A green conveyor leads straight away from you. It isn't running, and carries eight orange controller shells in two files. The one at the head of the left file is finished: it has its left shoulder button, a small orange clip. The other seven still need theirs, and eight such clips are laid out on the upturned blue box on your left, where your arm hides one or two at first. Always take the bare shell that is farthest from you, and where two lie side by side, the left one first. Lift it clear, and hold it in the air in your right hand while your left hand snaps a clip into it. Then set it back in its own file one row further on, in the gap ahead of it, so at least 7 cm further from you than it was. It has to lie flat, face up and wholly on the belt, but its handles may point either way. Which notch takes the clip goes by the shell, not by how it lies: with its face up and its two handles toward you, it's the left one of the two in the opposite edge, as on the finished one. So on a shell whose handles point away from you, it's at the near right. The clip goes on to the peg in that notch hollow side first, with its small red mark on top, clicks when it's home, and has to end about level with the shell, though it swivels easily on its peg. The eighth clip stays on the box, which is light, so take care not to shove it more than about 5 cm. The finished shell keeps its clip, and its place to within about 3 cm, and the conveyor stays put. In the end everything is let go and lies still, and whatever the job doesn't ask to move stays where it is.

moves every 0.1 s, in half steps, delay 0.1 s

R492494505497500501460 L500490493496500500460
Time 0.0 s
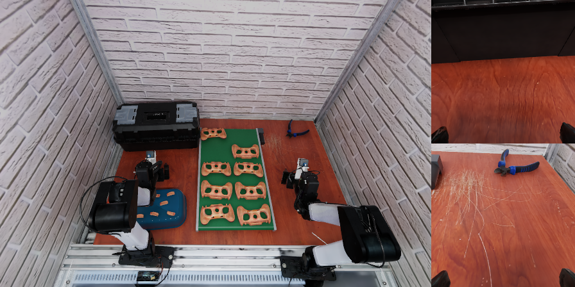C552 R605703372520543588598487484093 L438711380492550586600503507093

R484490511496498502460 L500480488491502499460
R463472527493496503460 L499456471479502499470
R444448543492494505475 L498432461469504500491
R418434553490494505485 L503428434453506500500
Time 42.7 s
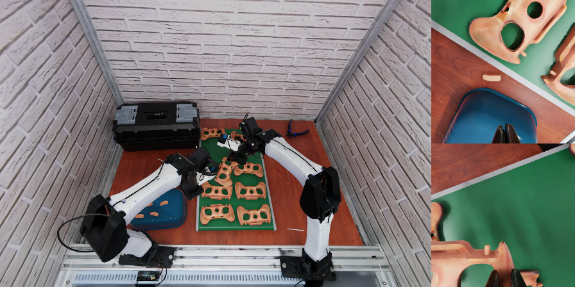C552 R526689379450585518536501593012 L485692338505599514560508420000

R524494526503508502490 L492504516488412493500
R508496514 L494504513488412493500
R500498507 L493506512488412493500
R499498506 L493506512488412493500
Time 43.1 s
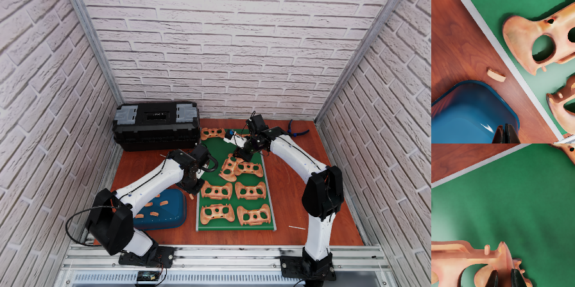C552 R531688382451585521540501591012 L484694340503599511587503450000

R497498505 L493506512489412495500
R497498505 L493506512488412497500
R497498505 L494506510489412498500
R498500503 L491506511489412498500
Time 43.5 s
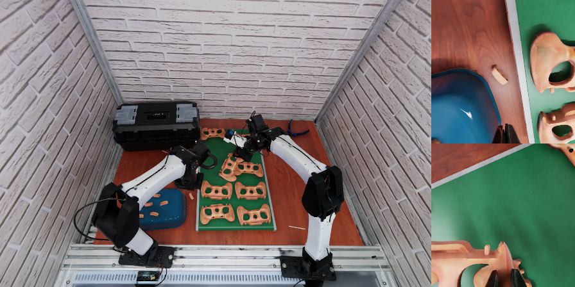C552 R531688383451584522541500591012 L484696342501600506600499494000

L490506508489412498500
L490514508489418498500
L491522506488424500500
L493538503491440499500
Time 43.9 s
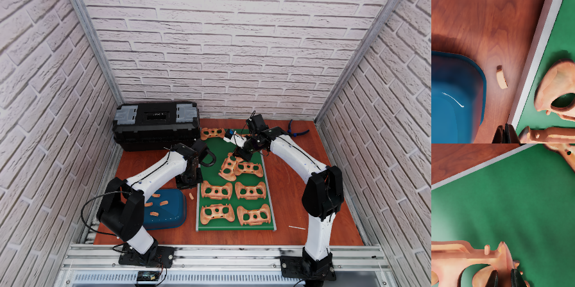C552 R530688383450584522541500591012 L483698344500600501595500532000

L495552504493454500500
L497560501496470500500
L497566501497480501500
L500552504500488500500
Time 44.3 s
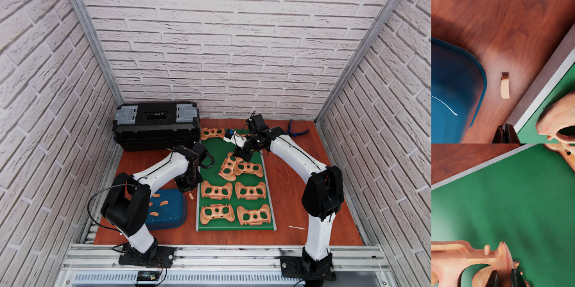C552 R530688383450584522541500591012 L482705344499600498588501547000

L500538507501492498500
L500520507501494498500
L498512503
L496508500
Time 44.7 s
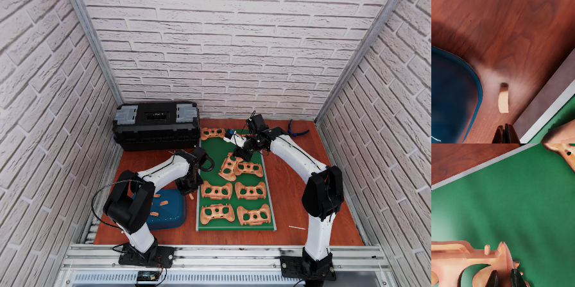C552 R530688383450584522540500591012 L483710345500600500587500549000

L495508497
L494508494496496502500
L494508494
L496504495
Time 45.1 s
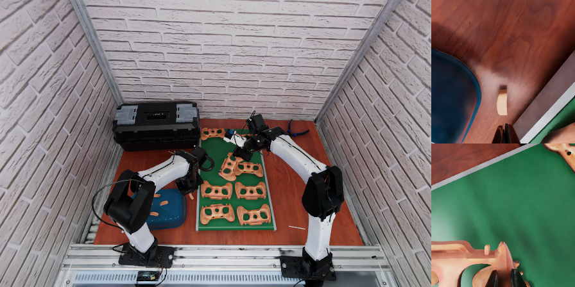C552 R530688383450584522540500591012 L482711345500600499586500550000

hold
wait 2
L499504497
L499508497
L502518497
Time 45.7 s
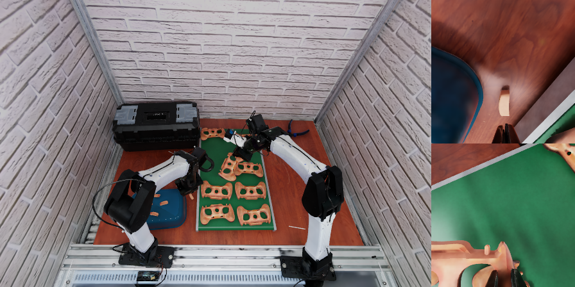C552 R530688383450584522540500591012 L482712344500600498586501551000

L504524498
L505530499
L509532501
L510530503
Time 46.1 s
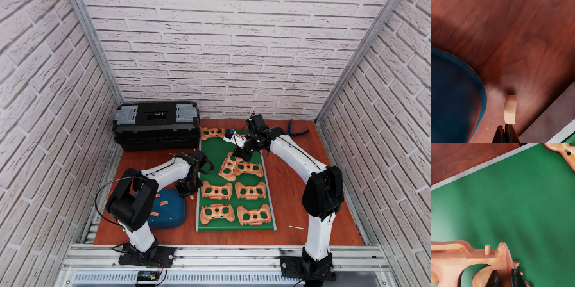C552 R530688383450584522540500591012 L481716343499600497586503552000

L510526506
L510520506
L510516506
L509510505
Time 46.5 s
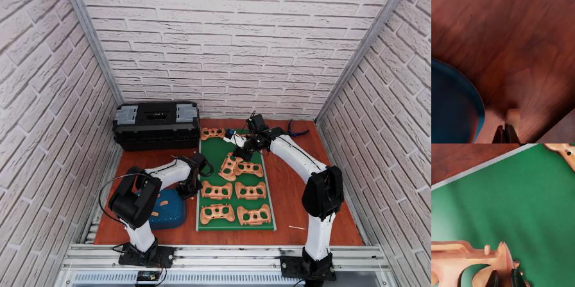C552 R530688383450584522540500591012 L482720343499600497585503552000

L507510504
L507510504
L507510504
L505510503503506499500
L504510505503508499500
L504510509501520498500
L503510514501530498500
L503510518501542498500
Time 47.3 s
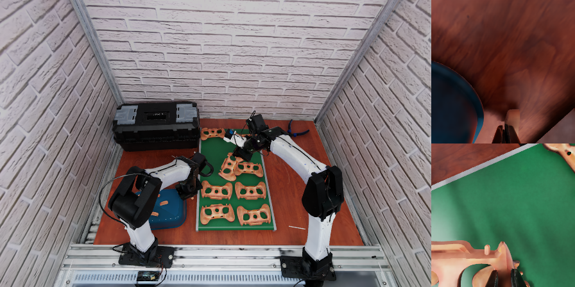C552 R530688383450584522540500591012 L482720343499600497588502548000

L502510524501550498500
L499510528503556499500
L498510529503558499500
L497510528503560499500
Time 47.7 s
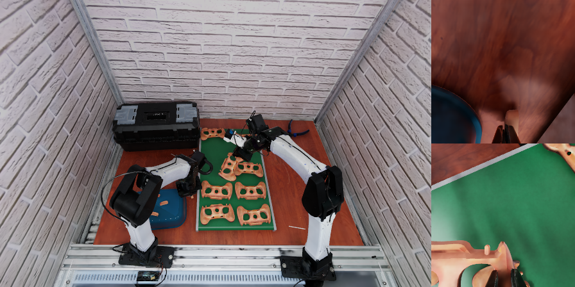C552 R530688383450584522540500591012 L481720345500600496596501527000

L496510530503560499500
L496510530504560500500
L496510530504562500500
L495510532504562500500
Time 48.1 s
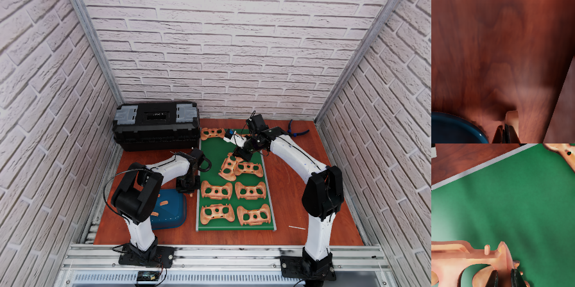C552 R530688383450584522540500591012 L480720348500600496600500505000

L495510532503562502500
L494512534503560502500
L495512532503560502500
L494512529503556502500
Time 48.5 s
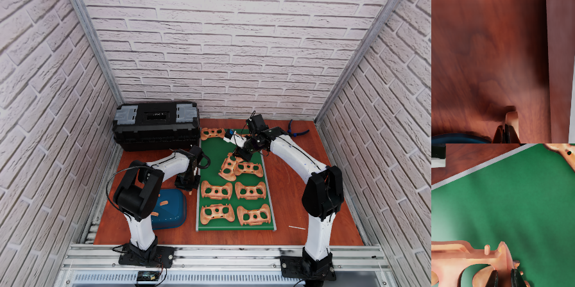C552 R530688383450584522540500591012 L480720351501600496597498475000

L495512527503552502500
L494512525503540502500
L496512521503532502500
L497512517503522502500
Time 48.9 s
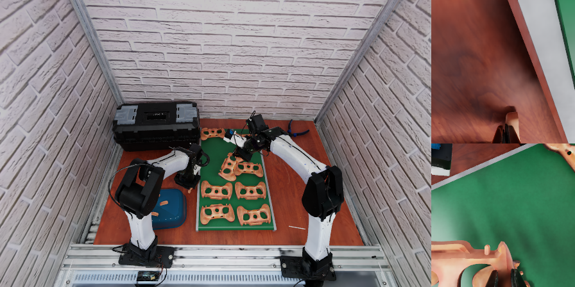C552 R530688383450584522540500591012 L479720353501600496590498457000

L498512515503514502500
L497502512503510502500
L499492513503508502500
L498474515505506503500
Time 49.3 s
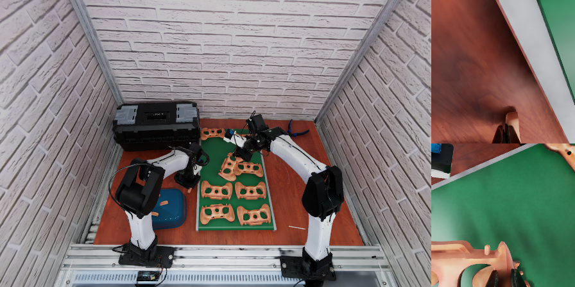C552 R530688383450584522540500591012 L479720354501600496588498453000

L500456516506504501500
L499456513504502500540
L499462509503500499540
L499466506498488499529
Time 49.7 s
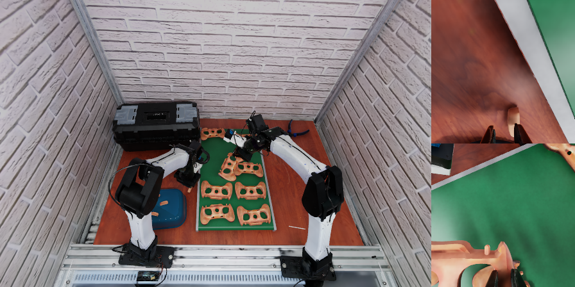C552 R530688383450584522540500591012 L479717355500600496588498453028

L501468505497476498505
L503470507491456495500
L502480504485442493500
L503488499479430492500
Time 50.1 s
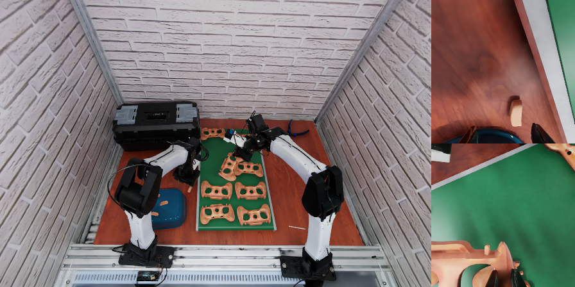C552 R530688383450584522540500591012 L478714356500600494594498465044

L505494496475424492500
L506492494481444493500
L509490494489466495500
L510488495495484497500
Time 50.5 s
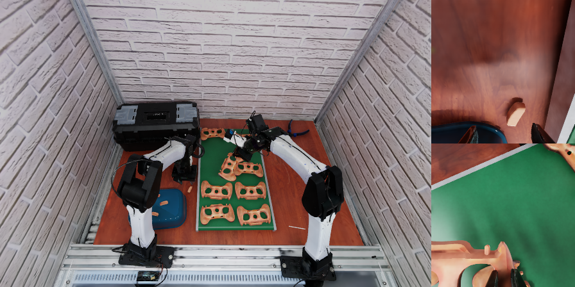C552 R530688383450584522540500591012 L477714356506599485600494499044

L510490499498492496500
L509490501
L509490501
L506492501
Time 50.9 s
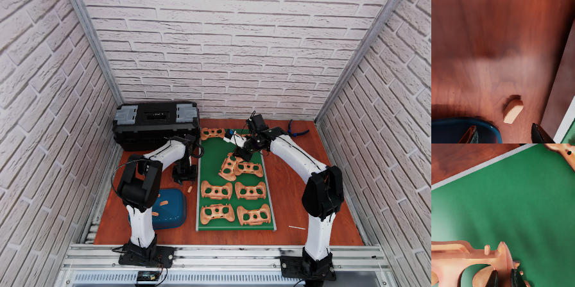C552 R530688383450584522540500591012 L478713355508598484600493503044

L504494500
L503496499
hold
hold
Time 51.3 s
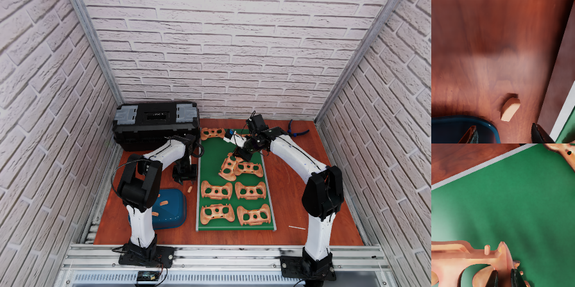C552 R530688383450584522540500591012 L478713355508598484600492503044

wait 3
L501498503494478499500
L499498502486454496500
L500500500480436495500
L497508498473424495500
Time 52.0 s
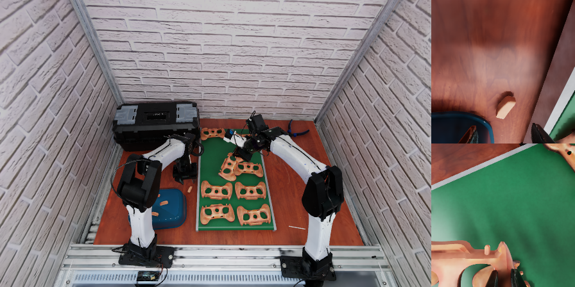C552 R530688383450584522540500591012 L479711356512598484599491514044

L497512493469420493500
L500512493469418493500
L502508492469416493500
L502510492469416493500
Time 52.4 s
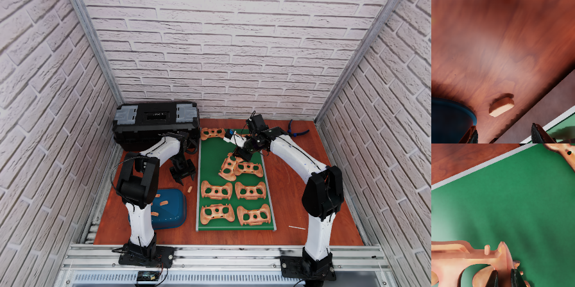C552 R530688383450584522540500591012 L479712357522595479586491551044

L503512490469422493500
L502514489471428494500
L502514492477444495500
L503512495483458497500
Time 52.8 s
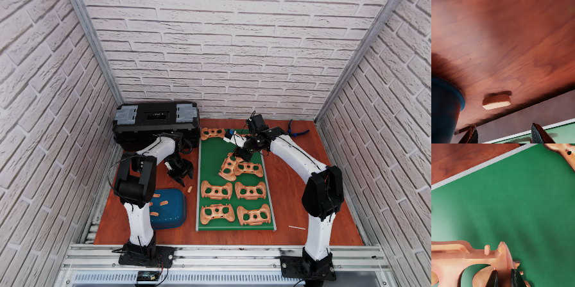C552 R530688383450584522540500591012 L479712356534591477559498581044

L502510497489472498500
L502510497494484499500
L499508495497490498500
L498508496497494498500
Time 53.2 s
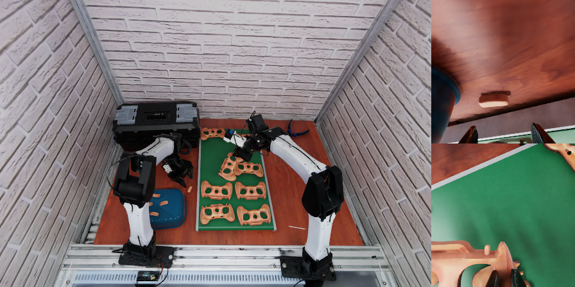C552 R530688383450584522540500591012 L480712357537590478551500586044

L496508495497494498500
L497504498
L499504497
hold
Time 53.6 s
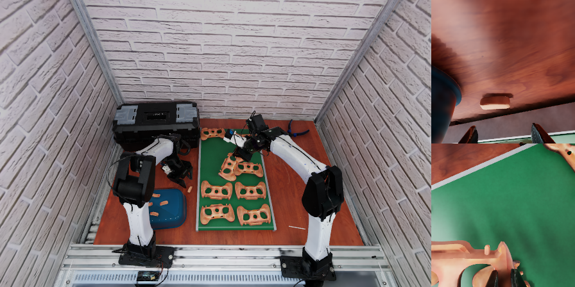C552 R530688383450584522540500591012 L479713356538590478549501587044

hold
hold
L500502496
L502504492500498500500
L506510487500496500500
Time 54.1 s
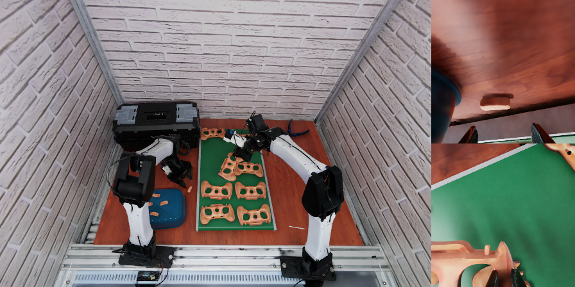C552 R530688383450584522540500591012 L479714356538590477548502588044

L508510486502494501500
L509512489504494500500
L510510495507494500500
L511514502507496500500
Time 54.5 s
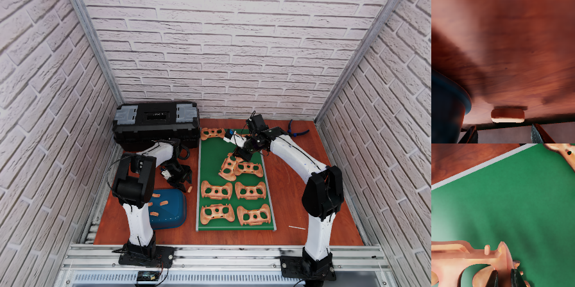C552 R530688383450584522540500591012 L479717352538589477544504590044

L511516505507498500500
L509514508505500499500
L509514505
L509510505
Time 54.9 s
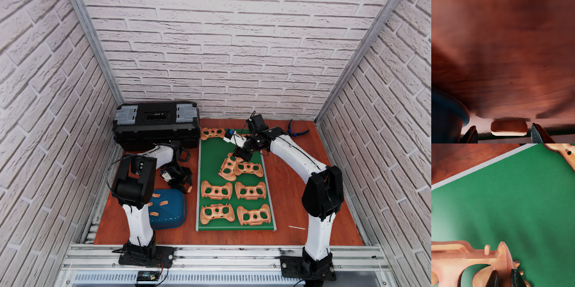C552 R530688383450584522540500591012 L479720352539590479543503590044

L506512501
L505510499
L505510496
L505508496
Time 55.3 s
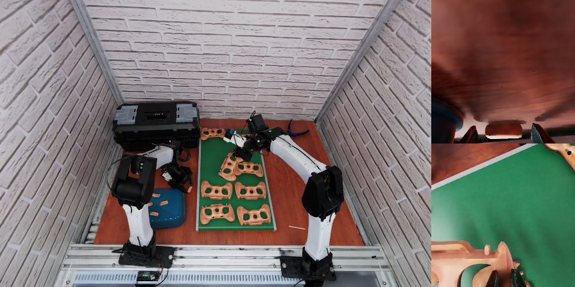C552 R530688383450584522540500591012 L480720353539590481543501590044

L505508496
L505508496
L505508496
L505508496
L502506497
hold
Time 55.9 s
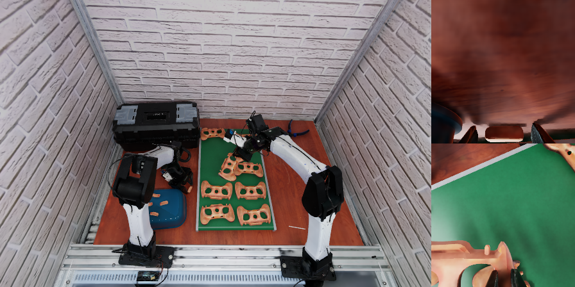C552 R530688383450584522540500591012 L480721353539590480543502590044

hold
hold
L500500500500500500460
L500500500500500500460
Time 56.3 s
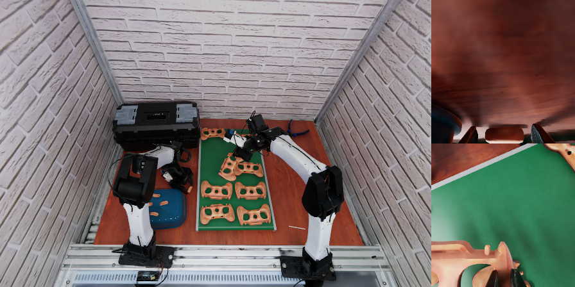C552 R530688383450584522540500591012 L480721353539590480543502590037

L500500500500500500472
L500500500502500501472
L500500500502500501472
L500492500
L500484500
L500462500
L500440500
L499412502
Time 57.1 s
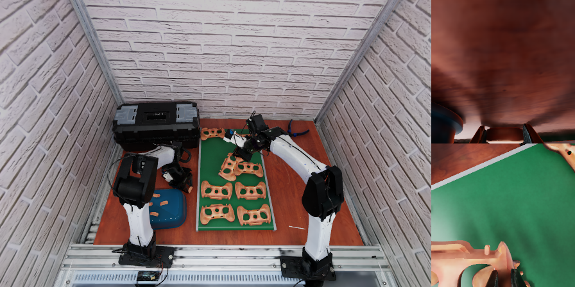C552 R530688383450584522540500591012 L480720352539590479544503590030

L500390504
L496386495505502503490
L493394484502504508490
L484416465505512522490
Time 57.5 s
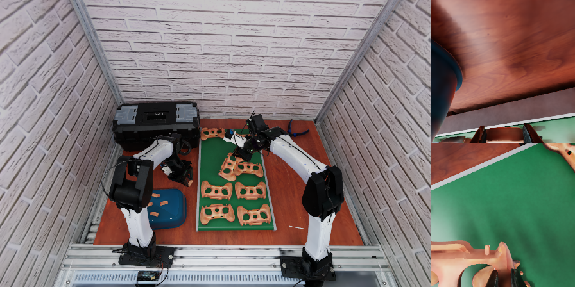C552 R530688383450584522540500591012 L481706355539590482544499590030

L475434452510518534490
L464454440517526550490
L453468439524530561490
L445482436528532569490
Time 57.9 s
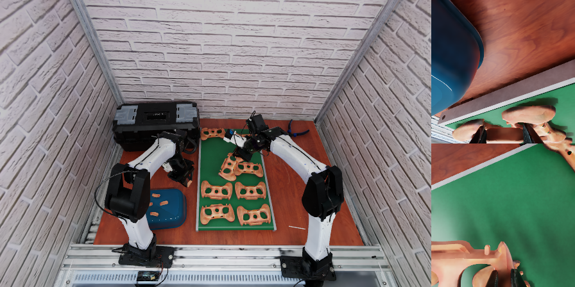C552 R530688383450584522540500591012 L481699349524596483554502584030

L437490438533532574490
L433488448543530568490
L434484455550530563490
L436480463562530552490
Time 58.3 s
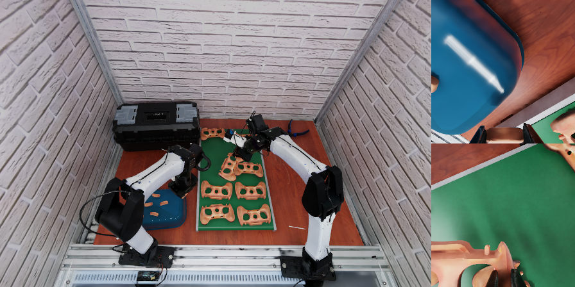C552 R530688383450584522540500591012 L474700334486599497571512569030

L443478475572530544490
L449478481579532536490
L454476484581530533490
L460480492577526528490
